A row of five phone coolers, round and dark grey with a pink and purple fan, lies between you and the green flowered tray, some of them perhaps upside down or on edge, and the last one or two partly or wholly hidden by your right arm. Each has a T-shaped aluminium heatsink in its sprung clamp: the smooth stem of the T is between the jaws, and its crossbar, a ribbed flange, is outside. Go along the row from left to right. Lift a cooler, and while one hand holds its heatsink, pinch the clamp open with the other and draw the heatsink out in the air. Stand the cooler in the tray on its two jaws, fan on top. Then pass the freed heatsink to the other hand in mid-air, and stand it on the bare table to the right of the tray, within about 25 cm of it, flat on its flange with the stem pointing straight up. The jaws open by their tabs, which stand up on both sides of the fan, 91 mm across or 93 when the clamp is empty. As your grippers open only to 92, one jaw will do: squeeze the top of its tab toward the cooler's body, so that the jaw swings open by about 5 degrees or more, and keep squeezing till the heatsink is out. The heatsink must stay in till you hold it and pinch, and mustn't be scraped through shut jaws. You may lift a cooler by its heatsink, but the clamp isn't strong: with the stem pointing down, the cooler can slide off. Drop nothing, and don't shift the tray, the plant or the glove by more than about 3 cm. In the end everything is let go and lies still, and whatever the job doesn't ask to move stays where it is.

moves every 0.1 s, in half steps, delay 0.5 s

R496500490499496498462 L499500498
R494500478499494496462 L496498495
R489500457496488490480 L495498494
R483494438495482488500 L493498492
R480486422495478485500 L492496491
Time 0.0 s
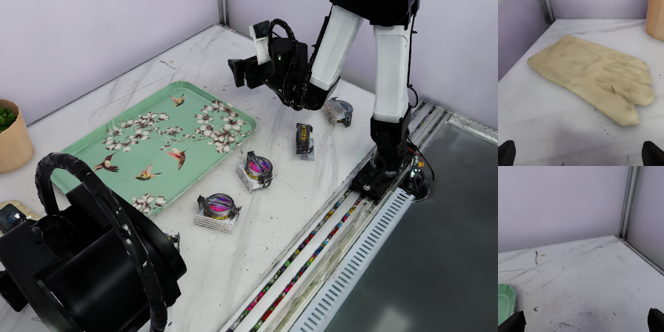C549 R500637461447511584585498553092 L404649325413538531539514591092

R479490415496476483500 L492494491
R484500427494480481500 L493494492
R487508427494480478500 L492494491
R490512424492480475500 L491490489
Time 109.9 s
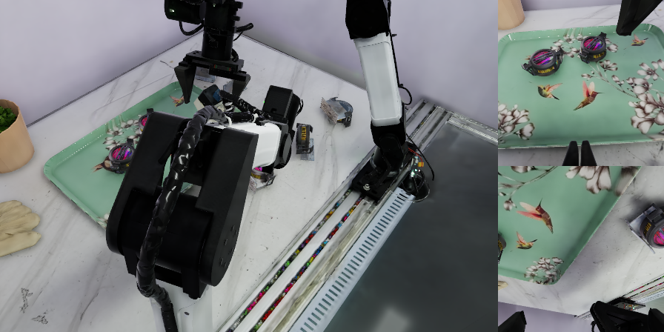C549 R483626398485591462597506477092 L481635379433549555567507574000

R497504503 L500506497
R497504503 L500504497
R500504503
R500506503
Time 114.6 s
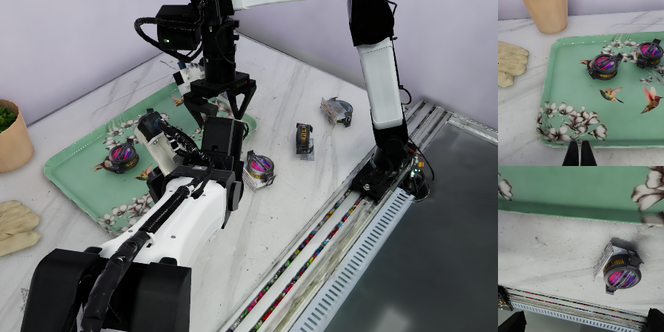C549 R490632388504596473556520580092 L460629353430548553564509577000

R523504493513442512500 L482502479497508497500
R522504492513442512500 L484502482497508497500
R522504492513442512500 L486502483497510497500
R523506493513442512500 L487502488497510497500
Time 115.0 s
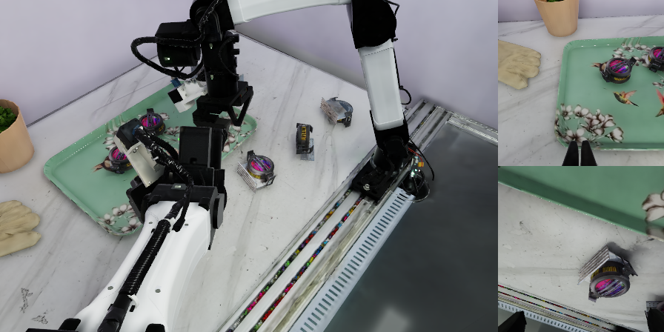C549 R493636385508598480532517593092 L455627348430548553563507577000

R522506494513444512500 L488502489497510497500
R522506494513444512500 L491502492497510497500
R520506496513444512500 L492502494497510497500
R520508496513444512500 L493502495497510497500
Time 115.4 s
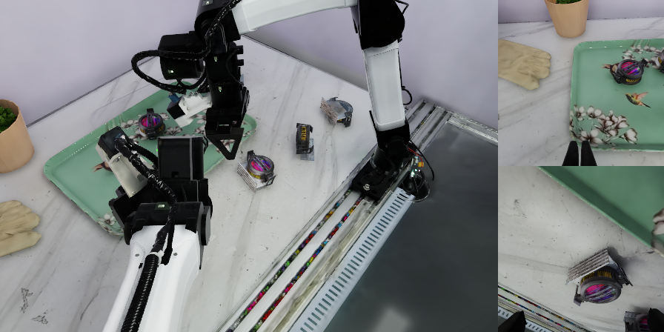C549 R495639383509599487505513599092 L450626342430548553563507577000

R517506496512446514500 L493500495497510497500
R514510498509460511500 L496502501497510497500
R510512499508472509500 L500502506499508496500
R507514502505482506500 L504504510499508496500
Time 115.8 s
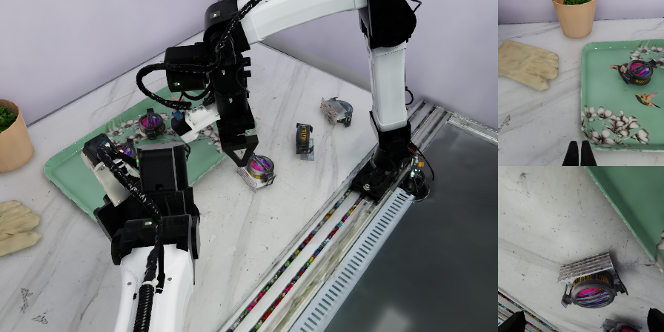C549 R497641381507600494478508597092 L447625338430548553563507577000

R507514502505486506500 L504504510500508497500
R508512501504490505500 L502500509500508497500
R510512502504490505500 L501498510503506497500
R511510501504492505500 L501498510503506497500
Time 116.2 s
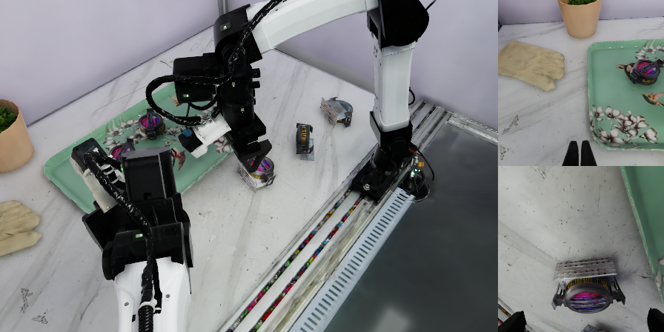C549 R499644380504600499455503589092 L444624335430548553563508577000

R511504501503494503500 L503498513503506497500
R510498499503496503500 L503500513503506497500
R508494501 L505500515503506497500
R511494501 L505500515503506497500
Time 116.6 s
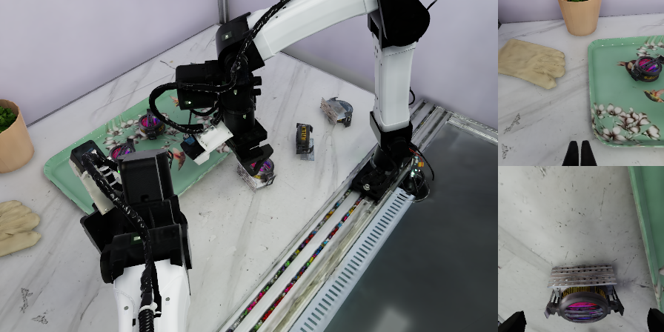C549 R499647380503600501450501587092 L444625334431549553564509576000

R511494501 L503498513503506497500
R513494502 L501498510
R511494501 L499496508
R507496502 L499494508
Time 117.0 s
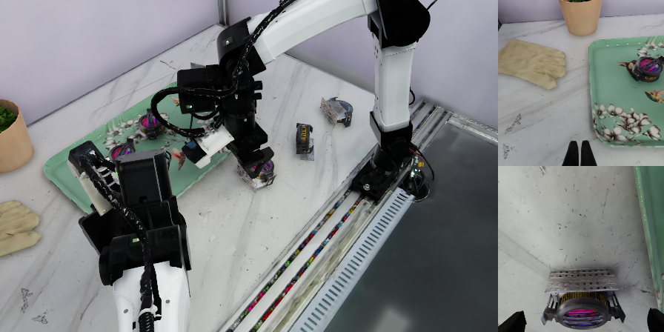C549 R499649380502600501449500586092 L444625334431549553564509576000

R503498500 L500496506
L500496503
hold
hold
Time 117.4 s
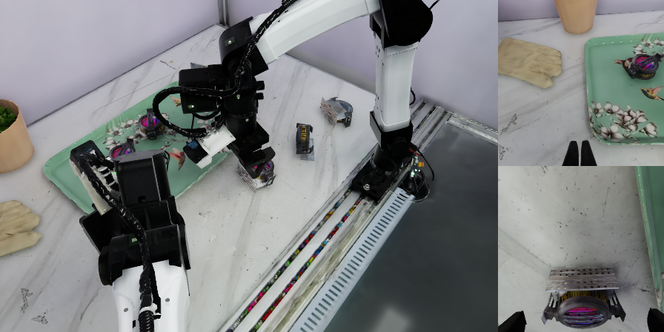C549 R500648380501600502448499585092 L444625335433550554566508575000

hold
R503508500 L500498500501502502530
R506514500 L500498503501504502530
R507528499499498498500 L501498504501506502520
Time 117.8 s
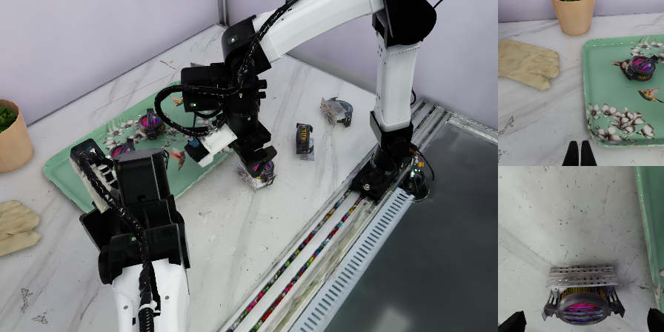C549 R500648380501600502448499585092 L444625336433550555567507574000

R504536499 L501502504501508502500
R500544497500496503500 L502504506503510503500
R497550497 L502504509504512502500
R492550497 L503502513505516503500
R489552499 L503500516505520503500
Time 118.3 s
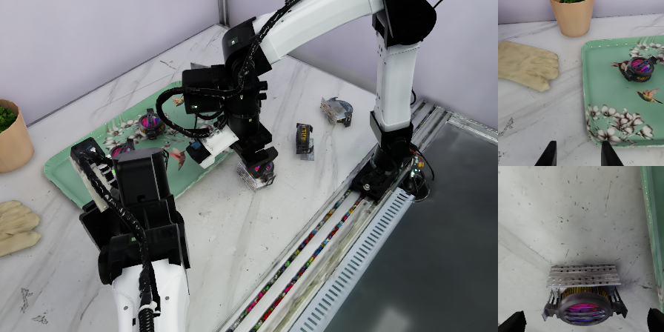C549 R501649380502600502447499585092 L444624336433549556567507574029

R486544499 L506500519507522505500
R489542499 L508498522507526505500
R492530499 L509498526510528505500
R492522499 L511496528511530506500
